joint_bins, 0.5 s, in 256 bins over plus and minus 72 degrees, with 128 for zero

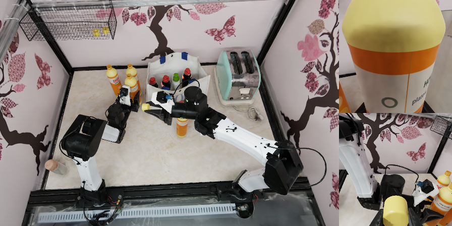R joints 43 81 61 11 -33 -15, 261 63 319, 23 96 -14, 97 -21 15, 27. L joints -16 112 38 73 1 0, 463 159 144, 95 -31 -2, -31 -95 -2, 46. Camera -136 -8 962, 50 -1 -87, -4 -100 -2

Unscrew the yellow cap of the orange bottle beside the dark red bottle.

128 130 126 137 126 138 0 128 136 126 127 127 128 5
